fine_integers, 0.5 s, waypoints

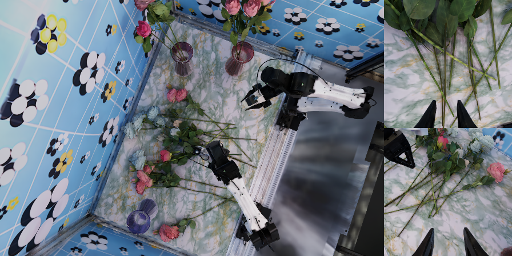R 249 -195 224, 49 56 -66, 76 -65 1, 35. L 288 48 121, 16 -19 -97, 0 -98 20, 25. Camera 405 40 1210, 2 -6 -100, -93 -36 0
24886,-19506,22400,-23572,-10867,-10650,3536,28766,4758,12092,29336,231,2431,2541

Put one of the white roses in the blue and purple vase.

24188,-19269,23458,-23352,-10877,-10779,3572,29287,4896,11733,29493,203,2876,2444
